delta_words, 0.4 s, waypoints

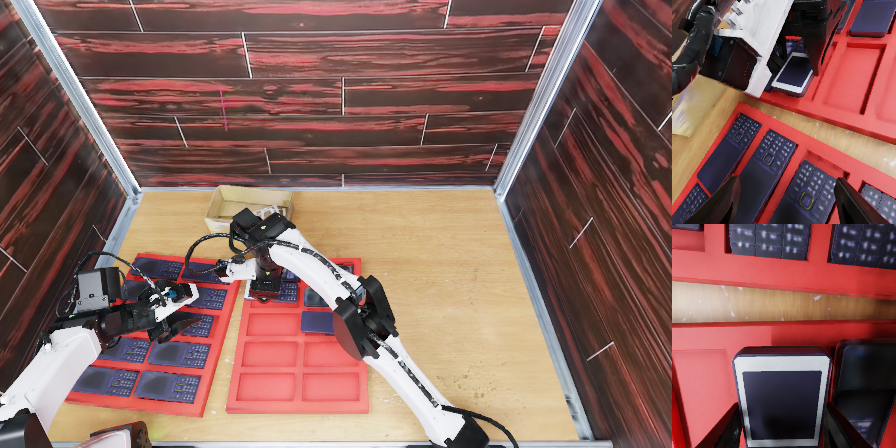R -179 816 465, -22 98 3, 1 -2 100, 53. L -326 756 391, 58 62 52, 41 33 -85, 65. Camera 879, -1 77 63, 100 1 0

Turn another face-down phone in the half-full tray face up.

R up 2 near 2 tipleft 1 close 40 L right 1 up 2 away 1 tipright 1 close 1
